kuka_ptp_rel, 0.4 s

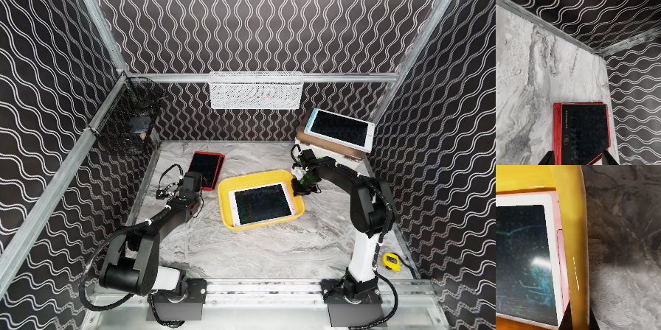R joints 16 115 83 -50 -11 7, 378 -157 48, 7 23 -97, 19 -96 -21, 7. L joints -11 81 38 1 -29 -93, 373 321 117, 73 37 -58, 65 -8 76, 49. Camera -119 58 882, 62 0 -78, 1 -100 0

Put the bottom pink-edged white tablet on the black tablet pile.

R: PTP_REL {A1 -0.47, A2 -0.72, A3 1.57, A4 -2.15, A5 -1.36, A6 -0.37}
R: GRIP(0.0)
L: PTP_REL {A1 -2.64, A2 0.90, A3 9.01, A4 -14.85, A5 7.15, A6 10.08}
L: GRIP(68.3)
